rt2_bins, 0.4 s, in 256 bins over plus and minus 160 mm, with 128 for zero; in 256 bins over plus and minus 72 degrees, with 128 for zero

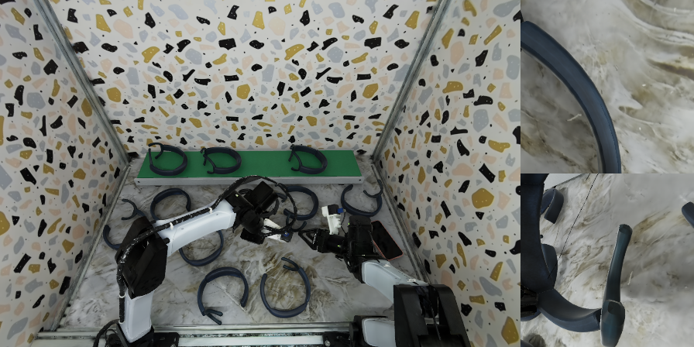R 292 -177 109, 55 75 -38, 36 -62 -70, 48. L 299 -37 105, 21 -28 -94, -88 36 -31, 6. Camera -144 -25 876, 68 0 -74, -1 -100 0

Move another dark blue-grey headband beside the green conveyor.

0 102 112 142 115 130 121 124 151 152 122 128 140 141 255
